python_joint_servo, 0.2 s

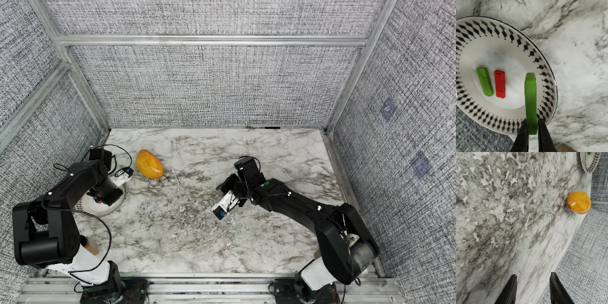R joints 34 86 52 -12 -19 -105, 302 -37 135, 37 61 -70, 39 58 72, 33. L joints 11 91 61 -49 -11 44, 298 387 87, 14 21 -97, -53 -81 -25, 7. Camera -138 -56 893, 64 0 -77, 0 -100 0
right.servo_j([0.599, 1.507, 0.909, -0.218, -0.332, -1.837])
right.gripper.move(0.033)
left.servo_j([0.185, 1.593, 1.063, -0.860, -0.186, 0.763])
left.gripper.move(0.007)

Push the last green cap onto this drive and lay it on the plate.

left.servo_j([0.230, 1.550, 0.963, -0.675, -0.283, 0.846])
left.gripper.move(0.000)
